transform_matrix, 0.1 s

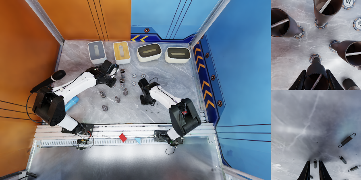R 223 -143 15, -9 -2 -100, 28 -96 0, 17. L 338 122 83, 30 -16 -94, -47 -88 0, 37. Camera 15 -35 849, 34 -2 -94, 9 -99 5
right matrix: 0.955 0.280 -0.095 0.223 0.279 -0.960 -0.023 -0.143 -0.097 -0.005 -0.995 0.015; gripper: 0.017
left matrix: 0.829 -0.473 0.298 0.338 -0.445 -0.881 -0.158 0.122 0.338 -0.002 -0.941 0.083; gripper: 0.037

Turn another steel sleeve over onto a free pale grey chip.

right matrix: 0.957 0.271 -0.100 0.221 0.270 -0.963 -0.025 -0.145 -0.103 -0.003 -0.995 0.013
left matrix: 0.831 -0.467 0.304 0.339 -0.439 -0.884 -0.158 0.122 0.343 -0.003 -0.939 0.081; gripper: 0.024
